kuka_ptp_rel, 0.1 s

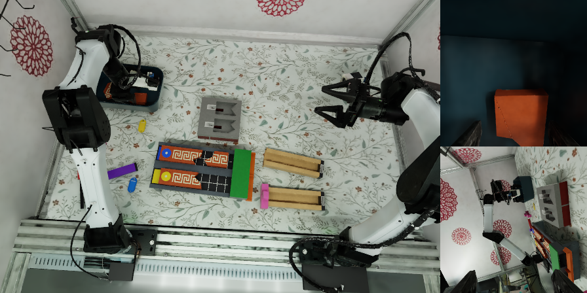R joints -15 113 85 -71 -81 5, 382 -232 207, 22 96 -17, -24 -12 -96, 75. L joints 8 146 128 -77 9 97, 471 341 28, -5 -17 -98, -100 0 5, 65. Camera 25 37 800, 34 0 -94, 5 -100 2

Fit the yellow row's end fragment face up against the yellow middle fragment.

R: GRIP(74.8)
L: PTP_REL {A1 0.00, A2 0.06, A3 0.00, A4 -0.01, A5 0.00, A6 0.00}
L: GRIP(64.7)
